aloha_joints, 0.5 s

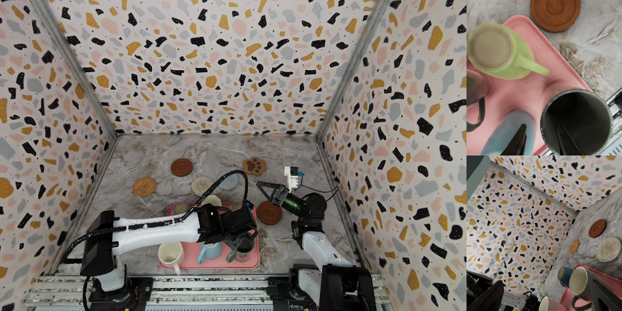R joints -3 62 17 58 -61 72, 266 -172 251, 52 85 11, 47 -17 -87, 91. L joints -75 103 86 -53 -13 -31, 145 -82 137, 30 -26 -92, -65 -76 0, 32. Camera -137 -56 886, 65 -2 -76, -1 -100 2
[-1.306, 1.800, 1.504, -0.929, -0.219, -0.549, 0.35, -0.050, 1.086, 0.289, 1.010, -1.073, 1.263, 0.98]

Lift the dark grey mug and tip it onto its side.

[-1.307, 1.827, 1.361, -0.751, -0.220, -0.549, 0.35, -0.050, 1.086, 0.289, 1.010, -1.073, 1.263, 1.00]
